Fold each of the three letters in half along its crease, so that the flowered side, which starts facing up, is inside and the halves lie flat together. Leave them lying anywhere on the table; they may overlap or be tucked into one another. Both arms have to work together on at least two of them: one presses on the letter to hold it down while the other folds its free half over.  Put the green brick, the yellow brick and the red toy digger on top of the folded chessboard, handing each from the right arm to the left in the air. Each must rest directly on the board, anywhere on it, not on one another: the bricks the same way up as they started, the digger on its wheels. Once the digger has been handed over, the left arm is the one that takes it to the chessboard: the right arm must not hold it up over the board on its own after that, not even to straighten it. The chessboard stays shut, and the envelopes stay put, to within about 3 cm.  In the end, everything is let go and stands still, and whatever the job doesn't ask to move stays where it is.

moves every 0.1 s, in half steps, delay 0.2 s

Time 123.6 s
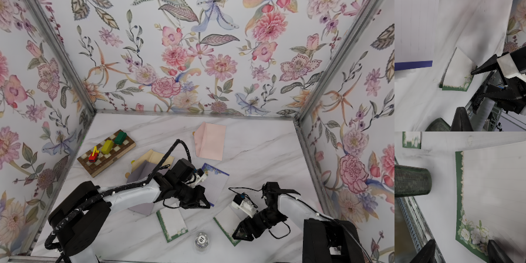C551 R539707293435573480557565550060 L513696314575563481562422487000

R501478508507498495500 L502504501
R500466510507498495500 L502504501
R500454510507500495500 L502504501
R498450509 L500504500
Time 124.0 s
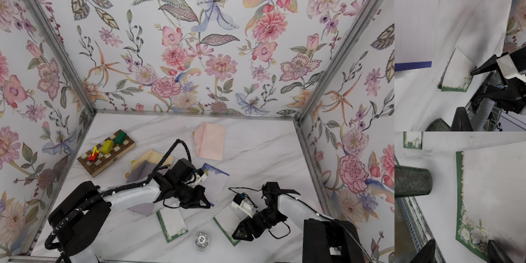C551 R539707293435573480557564551060 L514696314576563481561422487000

R496454505 L500504500
R496460502 L500504500
R496464502 L500504500
R496466502 L500504500
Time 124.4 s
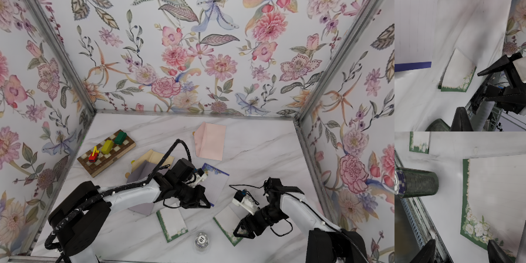C551 R539702295436575482558562552060 L514696314576563481561422487000

R496466502 L500504500
R496466505 L500504500
R496470505
R496476505
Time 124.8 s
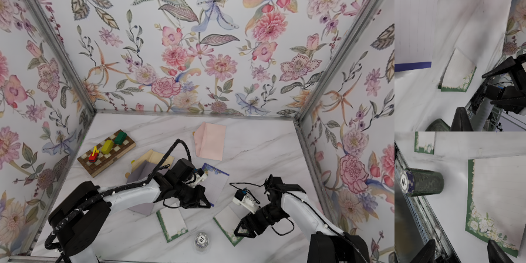C551 R539698294436574481558563552060 L514696314576563481561422487000

R496482505
R495484506
R496484507
R496486507
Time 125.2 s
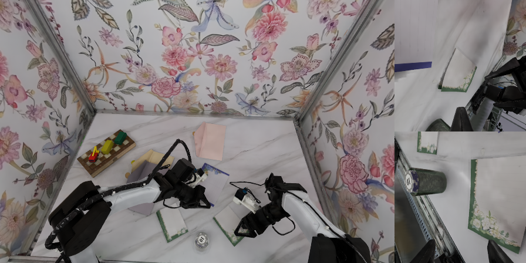C551 R539697294436574481558563551060 L514696314575563481561422487000

R497492503
R497496500
hold
hold
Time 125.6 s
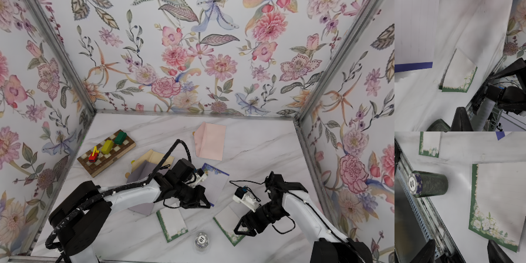C551 R539695295436575482558562552060 L514696315575563481562422487000

hold
hold
R497500532504496498495 L502500507500496500500
R496500561508492496495 L503500513500492500500
R494504586511490493500 L503500518500488500500
